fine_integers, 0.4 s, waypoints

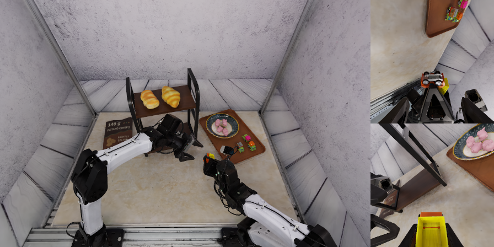R 289 -165 162, 87 30 -38, 1 -80 -60, 29. L 310 -106 194, -3 -81 -58, 41 -54 73, 66. Camera -130 -59 886, 66 0 -75, -1 -100 -1
28865,-16469,16179,-21945,4149,-12978,2902,31006,-10581,19445,21612,4499,-2710,6564

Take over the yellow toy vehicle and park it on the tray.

26049,-18458,17663,-23085,3412,-12542,1784,27117,641,19818,24544,666,1594,6658
